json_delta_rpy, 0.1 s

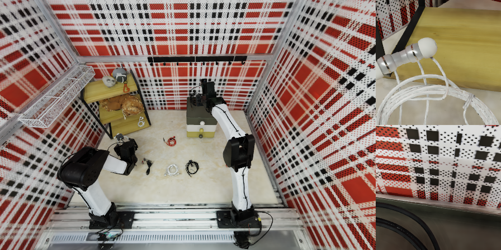R 612 -157 260, 83 11 -54, 14 -99 0, 6. L 404 348 73, 78 56 -26, 57 -82 -4, 68. Camera -51 -69 794, 64 0 -77, -1 -100 -1

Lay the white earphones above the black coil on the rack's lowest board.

{"right": {"position": {"x": 0.9, "y": 0.0, "z": -2.7}, "rotation": {"roll": -0.1, "pitch": 0.6, "yaw": 0.0}, "grip": 0.00}, "left": {"position": {"x": 2.3, "y": 1.9, "z": -0.1}, "rotation": {"roll": 0.1, "pitch": -0.3, "yaw": 0.1}, "grip": 0.31}}
